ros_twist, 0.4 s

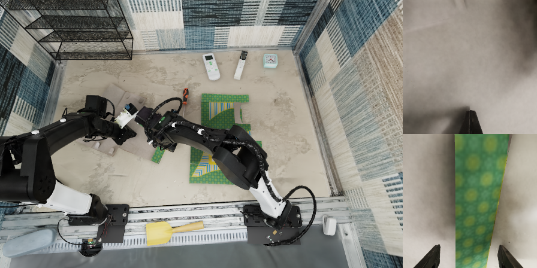R 269 99 21, 15 20 -97, -31 -92 -24, 59. L 302 223 17, 18 -47 -86, -66 -71 25, 0. Camera -11 -49 807, 37 0 -93, 1 -100 1

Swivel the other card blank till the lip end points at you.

right_twist: {linear: {x: -0.060, y: 0.031, z: 0.021}, angular: {x: 0.02, y: 0.01, z: -0.42}}
right_gripper: {position: 0.060}
left_twist: {linear: {x: 0.002, y: 0.005, z: -0.004}, angular: {x: 0.03, y: 0.01, z: 0.02}}
left_gripper: {position: 0.000}
